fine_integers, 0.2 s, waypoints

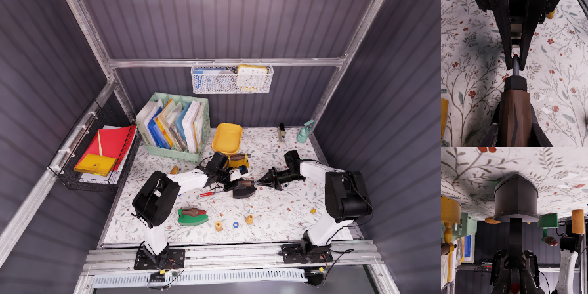R 286 -146 101, 1 87 -49, -100 0 -2, 7. L 287 -59 100, 1 -82 -57, -100 -1 0, 28. Camera -118 57 883, 63 -2 -78, -4 -100 0
28613,-14625,10087,-15804,15655,8993,738,28684,-5903,10014,16513,-16372,8587,2780

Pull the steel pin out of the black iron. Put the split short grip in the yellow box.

28227,-17014,10168,-15817,15877,9198,0,28811,-5713,9982,16587,-16360,8586,1854
